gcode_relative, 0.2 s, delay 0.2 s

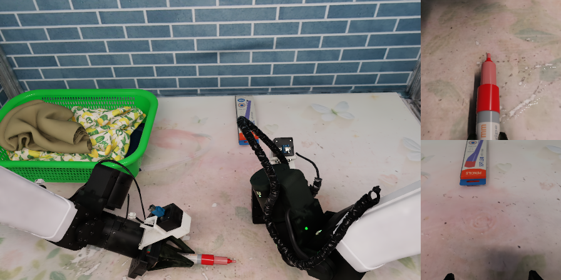R 343 -151 74, 90 -5 -44, -5 -100 1, 53. L 237 21 17, -12 -86 -50, -99 14 1, 16. Camera -65 -24 571, 74 -2 -67, -6 -100 -4

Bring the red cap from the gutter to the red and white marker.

T1 G91 G1 X-27.0 Y6.0 Z-1.8 A-0.4 B0.9 C-0.4 S40.3
T2 G91 G1 X0.0 Y0.0 Z0.0 A0.0 B0.0 C0.0 S0.0
